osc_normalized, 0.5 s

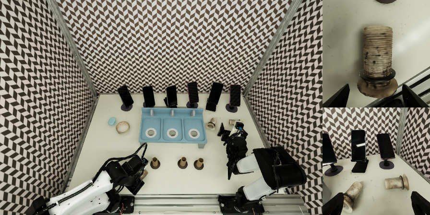R 361 -322 127, 97 -23 -10, -24 -97 -2, 94. L 94 210 45, 13 -11 -99, -64 -77 0, 75. Camera -117 67 892, 63 1 -78, 0 -100 -1

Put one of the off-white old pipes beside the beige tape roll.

[0.000, 0.000, 0.000, 0.000, 0.000, 0.000, -1.00, 0.003, -0.007, -0.074, -0.002, 0.004, -0.005, -0.58]
